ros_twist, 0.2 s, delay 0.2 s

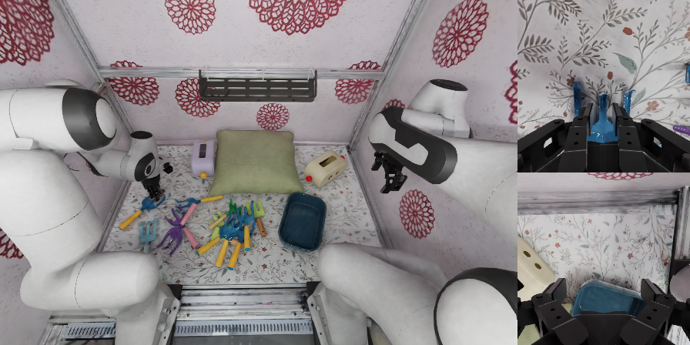R 297 -441 302, 0 1 -100, -100 4 0, 85. L 421 408 30, -14 17 -98, -58 -81 -6, 23. Camera -129 -35 868, 63 -2 -78, -2 -100 1

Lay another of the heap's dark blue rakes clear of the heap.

right_twist: {linear: {x: 0.004, y: 0.060, z: -0.023}, angular: {x: -0.03, y: 0.01, z: 0.15}}
right_gripper: {position: 0.045}
left_twist: {linear: {x: 0.006, y: -0.008, z: 0.046}, angular: {x: 0.00, y: -0.01, z: 0.00}}
left_gripper: {position: 0.022}
